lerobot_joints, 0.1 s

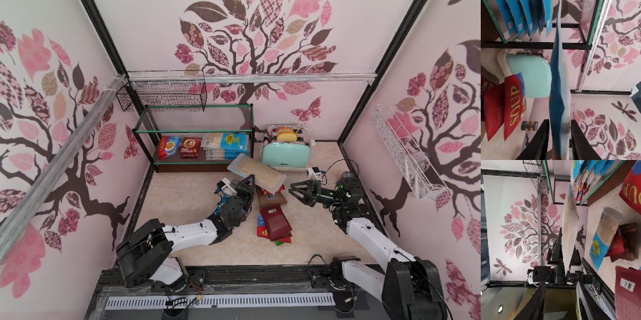R joints 2 62 27 32 -70 84, 255 -138 252, 30 95 -1, 5 -3 -100, 36. L joints -54 83 36 46 -31 -92, 311 15 236, 92 -40 -1, 2 1 100, 24. Camera -123 61 883, 64 0 -77, -2 -100 -1
{"right_j1.pos": 2.5, "right_j2.pos": 62.1, "right_j3.pos": 26.7, "right_j4.pos": 32.2, "right_j5.pos": -70.4, "right_j6.pos": 83.9, "right_grip.pos": 40, "left_j1.pos": -54.4, "left_j2.pos": 83.4, "left_j3.pos": 36.0, "left_j4.pos": 45.9, "left_j5.pos": -31.1, "left_j6.pos": -91.9, "left_grip.pos": 26}

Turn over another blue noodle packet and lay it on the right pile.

{"right_j1.pos": 0.3, "right_j2.pos": 58.0, "right_j3.pos": 27.0, "right_j4.pos": 12.1, "right_j5.pos": -73.9, "right_j6.pos": 72.5, "right_grip.pos": 40, "left_j1.pos": -47.2, "left_j2.pos": 77.3, "left_j3.pos": 36.2, "left_j4.pos": 36.0, "left_j5.pos": -20.4, "left_j6.pos": -92.7, "left_grip.pos": 23}
